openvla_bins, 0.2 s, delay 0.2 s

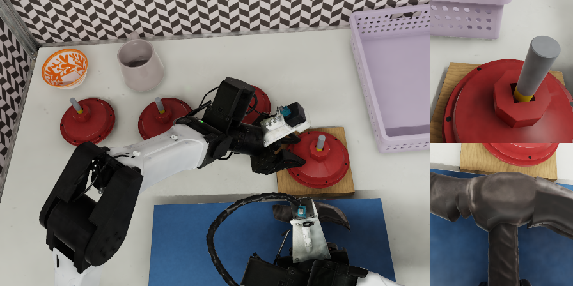R 164 177 718, 21 -18 96, 95 -18 -24, 19. L 160 16 856, 89 20 41, 7 83 -55, 50. Camera 847, -10 -46 -88

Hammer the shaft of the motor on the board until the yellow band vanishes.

132 121 126 131 139 114 0 128 124 132 120 127 124 136
